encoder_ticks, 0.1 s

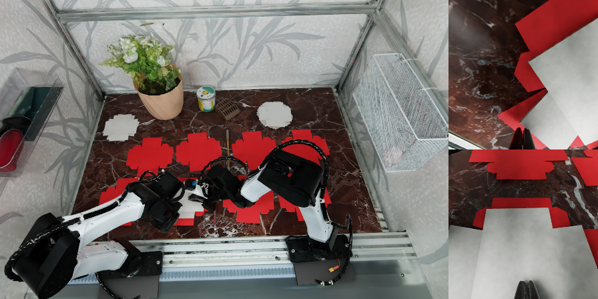R joints 54 117 45 36 -23 -15, 212 108 16, 12 84 -54, 99 -14 0, 2. L joints -40 69 30 -41 5 -94, 133 168 28, 4 -16 -99, 80 -58 13, 0. Camera -154 3 903, 54 -3 -84, -8 -100 -2
2660,3382,2565,2463,1787,1873,2,1595,2838,2387,1581,2108,976,0

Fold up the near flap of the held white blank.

2658,3397,2561,2426,1796,1877,1,1596,2835,2422,1578,2061,980,0
